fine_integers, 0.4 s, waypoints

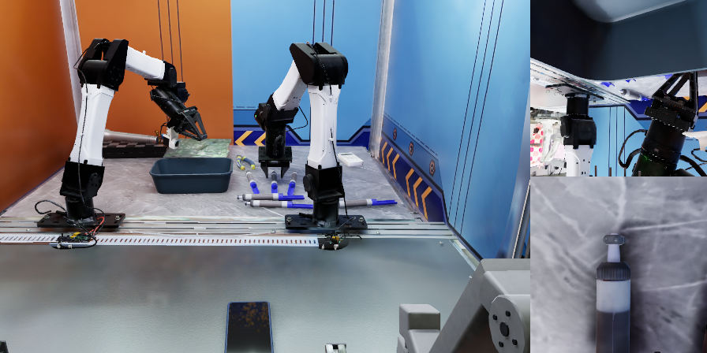R 314 -182 32, 39 1 -92, 2 -100 0, 41. L 289 44 163, -32 -70 -63, 91 -41 -1, 24. Camera -976 -165 491, 94 1 -34, 1 -100 0
31353,-18161,3239,-30760,-261,-6233,4106,28927,4408,16295,20826,13645,-9962,2366

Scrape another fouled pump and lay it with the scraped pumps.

31275,-18044,1664,-30862,-264,-5998,4174,28921,4410,16320,20825,13647,-9966,0
